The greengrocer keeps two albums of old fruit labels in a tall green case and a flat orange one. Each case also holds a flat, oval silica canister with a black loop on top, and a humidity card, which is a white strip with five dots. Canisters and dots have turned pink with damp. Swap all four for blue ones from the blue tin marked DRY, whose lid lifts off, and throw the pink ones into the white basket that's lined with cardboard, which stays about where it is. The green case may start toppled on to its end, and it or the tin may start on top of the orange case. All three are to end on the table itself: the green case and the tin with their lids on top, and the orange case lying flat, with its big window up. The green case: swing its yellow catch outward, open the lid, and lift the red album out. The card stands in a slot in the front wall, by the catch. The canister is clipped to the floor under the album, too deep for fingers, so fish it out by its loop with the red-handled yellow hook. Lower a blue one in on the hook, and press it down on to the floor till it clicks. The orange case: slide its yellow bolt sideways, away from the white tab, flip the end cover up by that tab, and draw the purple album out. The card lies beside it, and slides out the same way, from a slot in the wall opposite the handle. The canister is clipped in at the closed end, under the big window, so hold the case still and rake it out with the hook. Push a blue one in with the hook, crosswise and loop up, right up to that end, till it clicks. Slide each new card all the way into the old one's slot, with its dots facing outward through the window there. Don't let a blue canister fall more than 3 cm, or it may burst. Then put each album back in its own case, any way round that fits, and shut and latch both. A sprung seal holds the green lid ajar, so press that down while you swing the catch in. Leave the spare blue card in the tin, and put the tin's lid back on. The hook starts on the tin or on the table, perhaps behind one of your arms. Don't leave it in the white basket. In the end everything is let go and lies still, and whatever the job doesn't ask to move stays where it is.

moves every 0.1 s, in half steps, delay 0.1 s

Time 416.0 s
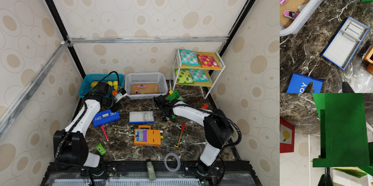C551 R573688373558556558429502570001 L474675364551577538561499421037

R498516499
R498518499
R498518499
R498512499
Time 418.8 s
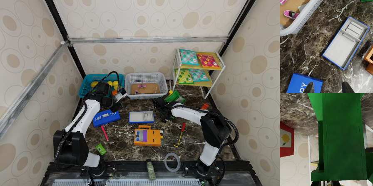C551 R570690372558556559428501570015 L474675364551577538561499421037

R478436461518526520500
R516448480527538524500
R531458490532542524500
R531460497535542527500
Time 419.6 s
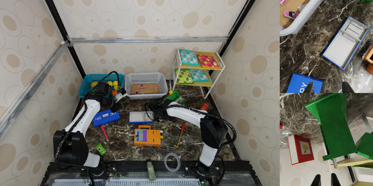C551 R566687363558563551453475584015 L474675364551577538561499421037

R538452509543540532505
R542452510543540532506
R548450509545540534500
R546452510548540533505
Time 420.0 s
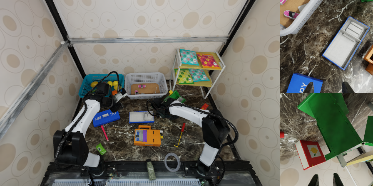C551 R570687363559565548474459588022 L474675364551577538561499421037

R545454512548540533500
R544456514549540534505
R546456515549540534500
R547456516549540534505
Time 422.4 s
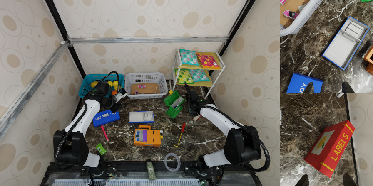C551 R607688364551576542585450487048 L474675364551577538561499421037

R538450519555546526500
R537450521557546527500
R536450522555544526500
R528450522548534519500
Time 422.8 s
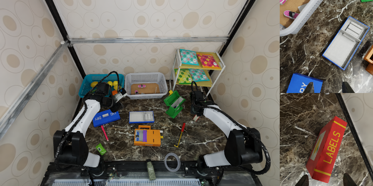C551 R611689364549576542586465463048 L474675364551577538561499421037

R526450523547534516500
R524452521547534516500
R527452521544532514500
R528452522546536515500
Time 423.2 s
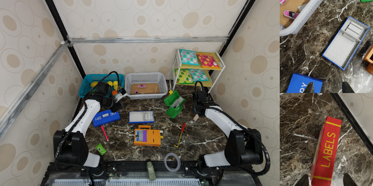C551 R613690365547577543583478448048 L474675364551577538561499421037

R527452524547538516500
R523452523544534514500
R521452522537524506500
R518450520532516500500
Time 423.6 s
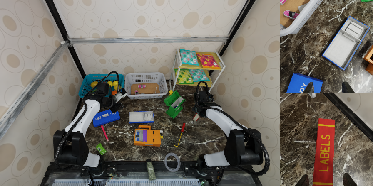C551 R615690365546577544576491436048 L474675364551577538561499421037

R519450518528512498500
R519448518525510495500
R519446518525510495500
R517450514522508493500
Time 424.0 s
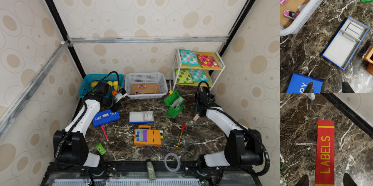C551 R615690366546576546574496433048 L474675364551577538561499421037

R514460512516506494500
R512476508509506494500
R508488506503504495500
R505492503
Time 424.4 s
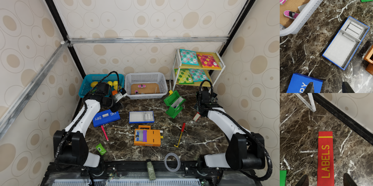C551 R617685367549571550572499431048 L474675364551577538561499421037

R502494504
R499496504
hold
hold
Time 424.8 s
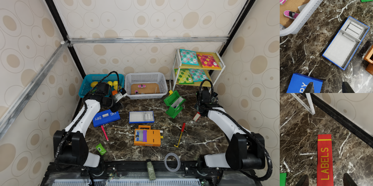C551 R617684368550570551571499430048 L474675364551577538561499421037

R498504499
R498506499
R498506499
R498504499
R498504499
R498504499
R498504499
R498504499
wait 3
R510522514
R519540525
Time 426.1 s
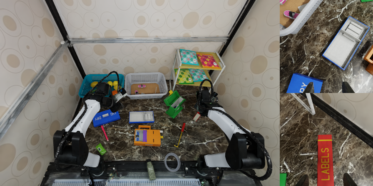C551 R617684368550570550571499430048 L474675364551577538561499421037

R523546530
R518540527
R511534522503494502500
R507534517503494502500
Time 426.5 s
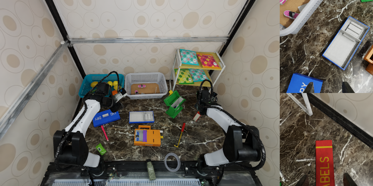C551 R621689372552570549570498429048 L474675364551577538561499421037

R508536513502494501500
R503532507501494503500
R503528507
R504526505
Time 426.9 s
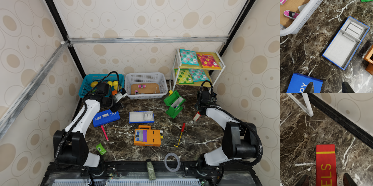C551 R622693374551570550571499429048 L474675364551577538561499421037

R504528505
R503532502
R503532502
R503530502
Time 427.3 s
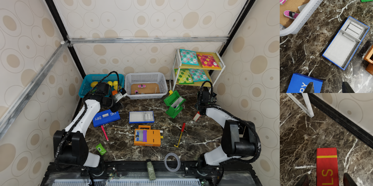C551 R623695376551570550571499429048 L474675364551577538561499421037

R501524498
R499520497
R498518496
R498516496
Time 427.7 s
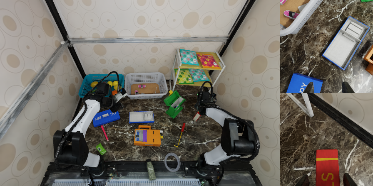C551 R624696376551570551571499430048 L474675364551577538561499421037

R497518493
R497518493
R497514493499498502460
R498508499500498500460
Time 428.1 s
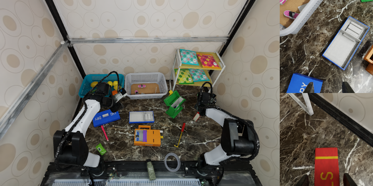C551 R624697376550570550571499430038 L474675364551577538561499421037

R499502502500500500471
R500502500500500500472
R500502500500500500472
hold
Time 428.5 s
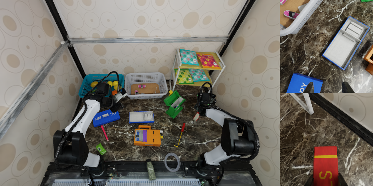C551 R624698376550570551572499431029 L474675364551577538561499421037

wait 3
R500472500
R498442499
R479402502503500502490
R458360508508500503490
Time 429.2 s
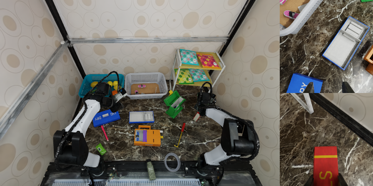C551 R624697375549571549572498431029 L474675364551577538561499421037

R436336512513502502490
R419336507513502502490
R416356495506506499490
R418372485500508500490
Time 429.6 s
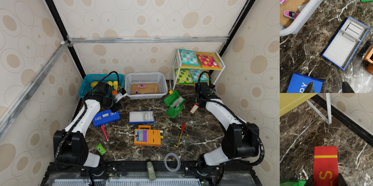C551 R612676382545569557575505434029 L474675364551577538561499421037

R413388481497510498490
R408408482493512495490
R414444477490512493490
R426468470490512493490
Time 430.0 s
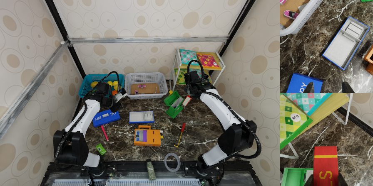C551 R593659385542568560576509436030 L474675364551577538561499421037

R446480465491514492490
R467478470494514491490
R480482479497512491490
R490490483498510489490
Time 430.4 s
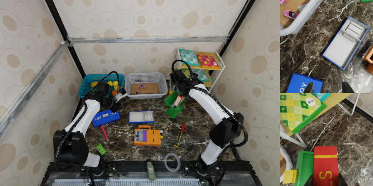C551 R580659384543571555575505435030 L474675364551577538561499421037

R492496487498508489490
R492494490500506490490
R496486492501506491490
R498480492503506492490
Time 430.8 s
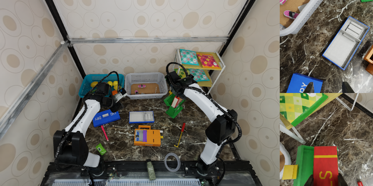C551 R576663384545573552575502433030 L474675364551577538561499421037

R500478493503506492490
R498480492501504491490
R497480493501504491490
R500480493502504490490
